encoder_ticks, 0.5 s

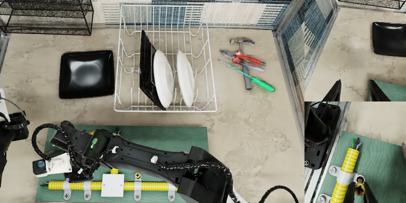R joints 68 128 106 -40 -21 -31, 148 219 90, -19 54 -82, 97 25 -6, 14. L joints 13 53 39 -26 3 1, 296 364 175, 74 12 -66, 17 -99 1, 43. Camera 14 -6 881, 42 -3 -91, -3 -100 2
2823,3505,3254,1592,1805,1697,14,2193,2657,2494,1755,2080,2064,43

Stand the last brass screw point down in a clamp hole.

2824,3521,3251,1594,1810,1695,0,2193,2657,2494,1755,2080,2064,44
